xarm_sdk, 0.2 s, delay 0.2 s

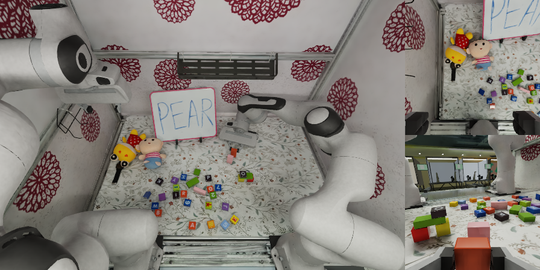R 463 -113 56, -91 32 -27, 35 94 -5, 30. L 331 374 466, 0 0 -100, 1 -100 0, 78. Camera -125 62 888, 64 -1 -77, 0 -100 0
right.set_servo_cartesian([463.1, -113.1, 55.8, -168.7, -74.1, 148.7])
right.set_gripper_position(322)
left.set_servo_cartesian([330.5, 373.8, 466.2, 179.9, 0.2, 0.8])
left.set_gripper_position(849)

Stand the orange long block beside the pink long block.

right.set_servo_cartesian([467.5, -108.0, 54.8, -179.5, -75.2, 158.6])
right.set_gripper_position(204)
left.set_servo_cartesian([330.4, 373.7, 466.1, 180.0, 0.2, 0.8])
left.set_gripper_position(850)
